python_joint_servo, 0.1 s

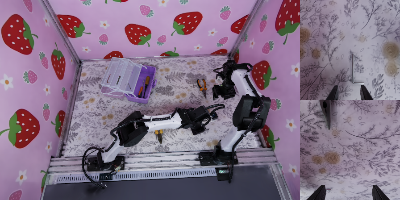R joints -8 101 84 -75 0 -9, 311 -353 116, -2 0 -100, 0 -100 0, 60. L joints -72 126 98 -27 4 5, 161 -230 72, 11 -57 -81, -98 -20 1, 28. Camera -166 48 971, 50 0 -87, -4 -100 -3
right.servo_j([-0.142, 1.759, 1.460, -1.301, -0.005, -0.156])
right.gripper.move(0.060)
left.servo_j([-1.258, 2.193, 1.715, -0.470, 0.068, 0.089])
left.gripper.move(0.028)

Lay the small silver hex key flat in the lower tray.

left.servo_j([-1.273, 2.315, 1.859, -0.506, 0.064, 0.080])
left.gripper.move(0.029)
